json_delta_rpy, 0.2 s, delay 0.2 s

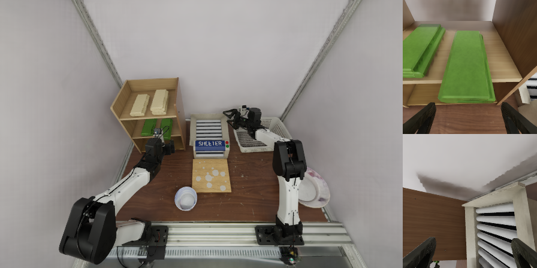R 610 -120 183, 63 74 -23, 11 -38 -92, 90. L 416 258 180, 91 5 -42, 5 -100 -1, 87. Camera -42 39 795, 64 1 -77, 0 -100 -1

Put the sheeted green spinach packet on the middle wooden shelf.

{"left": {"position": {"x": -1.3, "y": 0.1, "z": 0.6}, "rotation": {"roll": 0.1, "pitch": -0.3, "yaw": -0.3}, "grip": 0.89}}
